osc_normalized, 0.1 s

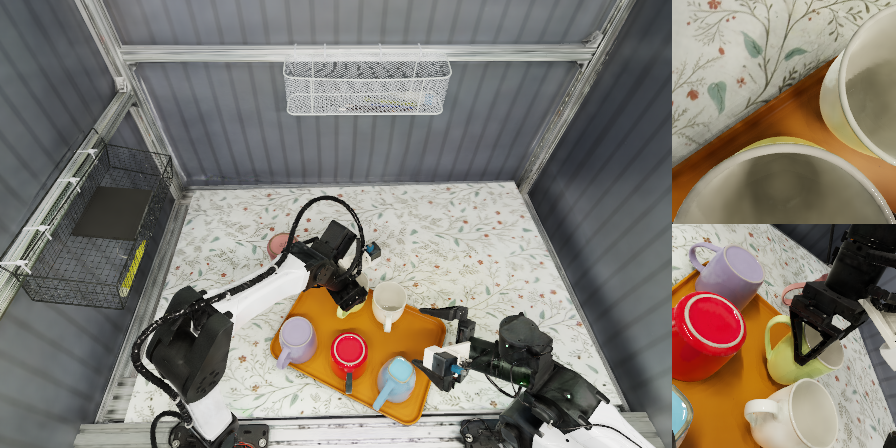R 149 -111 192, 46 82 -35, 75 -15 64, 97. L 309 19 111, 24 -42 -88, -87 -50 -1, 81. Camera -118 60 882, 63 -1 -78, -2 -100 -1

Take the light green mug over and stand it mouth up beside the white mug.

[0.000, 0.000, 0.000, 0.000, 0.000, 0.000, -1.00, -0.005, 0.004, -0.014, 0.003, 0.012, -0.009, 0.18]
